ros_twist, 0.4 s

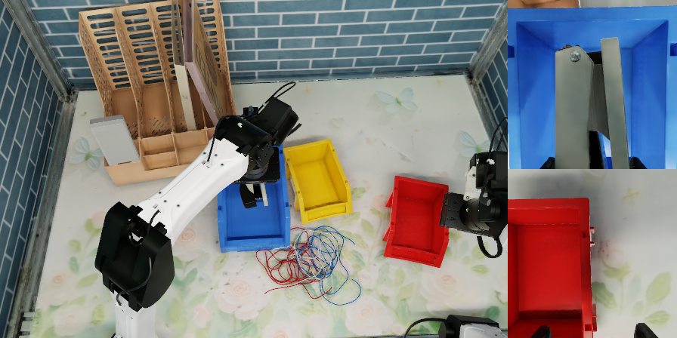R 245 -346 136, 40 -11 -91, -27 -96 0, 51. L 352 68 164, 36 1 -93, 0 -100 -1, 43. Camera -138 77 979, 52 -1 -85, -4 -100 -1

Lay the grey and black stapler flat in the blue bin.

right_twist: {linear: {x: 0.000, y: 0.000, z: 0.000}, angular: {x: 0.00, y: 0.00, z: 0.00}}
right_gripper: {position: 0.050}
left_twist: {linear: {x: 0.002, y: -0.004, z: -0.147}, angular: {x: 0.01, y: 0.01, z: 0.00}}
left_gripper: {position: 0.000}
